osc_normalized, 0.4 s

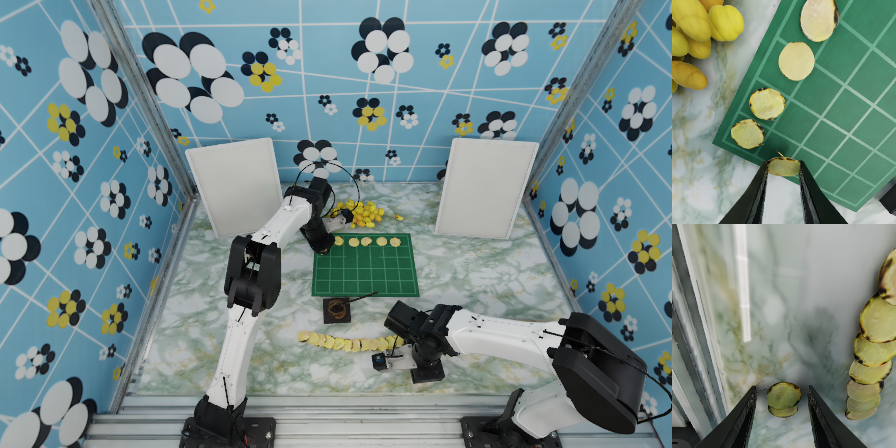R 139 -125 13, 0 0 -100, 99 10 0, 51. L 475 107 34, 9 -19 -98, -86 -50 1, 31. Camera -114 62 882, 62 1 -78, 0 -100 -1

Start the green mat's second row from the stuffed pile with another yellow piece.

[0.000, 0.000, -0.004, 0.000, 0.000, 0.000, -0.11, 0.001, -0.001, 0.003, -0.003, -0.004, -0.002, 0.48]
